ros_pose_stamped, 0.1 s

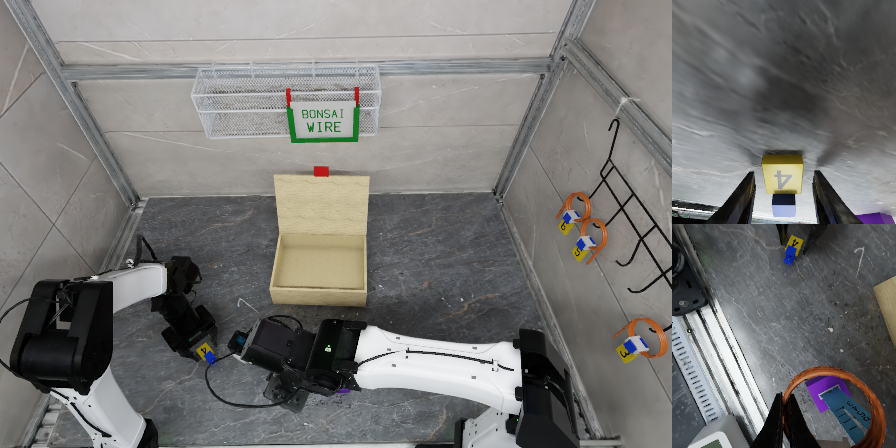R 114 41 182, 21 38 -90, 92 -39 5, 7. L 240 250 21, -21 -20 -96, 68 -73 0, 45. Camera -129 -58 885, 65 0 -76, -1 -100 -1
right_pose: {position: {x: 0.1138, y: 0.0413, z: 0.1820}, orientation: {x: -0.808, y: -0.545, z: -0.199, w: 0.102}}
right_gripper: {position: 0.0065}
left_pose: {position: {x: 0.2395, y: 0.2501, z: 0.0209}, orientation: {x: 0.921, y: 0.361, z: -0.138, w: 0.054}}
left_gripper: {position: 0.0453}

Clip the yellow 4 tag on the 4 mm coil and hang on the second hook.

right_pose: {position: {x: 0.1136, y: 0.0406, z: 0.1810}, orientation: {x: -0.807, y: -0.546, z: -0.199, w: 0.101}}
right_gripper: {position: 0.0000}
left_gripper: {position: 0.0014}
